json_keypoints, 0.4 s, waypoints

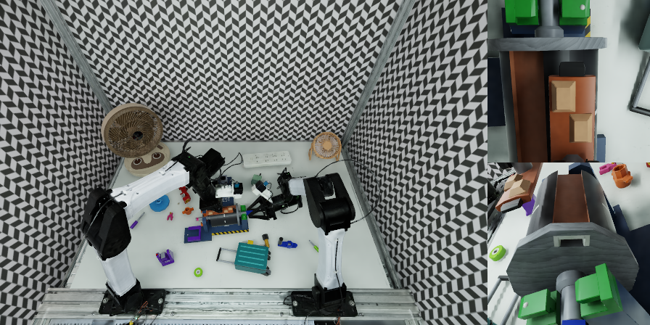R 292 -76 74, -23 93 -28, 90 9 -43, 32. L 272 38 146, -8 -31 -95, -99 -10 12, 11. Camera -114 -60 871, 64 1 -77, 1 -100 -1
{"right": {"points": [319.2, -188.2, 106.9, 268.7, -78.4, 85.2, 315.5, -73.8, 62.6]}, "left": {"points": [282.1, 75.0, 259.6, 257.0, 36.7, 147.6, 287.7, 39.9, 143.9]}}

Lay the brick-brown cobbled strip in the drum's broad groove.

{"right": {"points": [319.5, -192.3, 106.6, 283.2, -81.0, 78.4, 301.0, -79.2, 69.5]}, "left": {"points": [282.4, 75.0, 258.9, 263.3, 37.2, 146.2, 283.0, 39.2, 143.9]}}
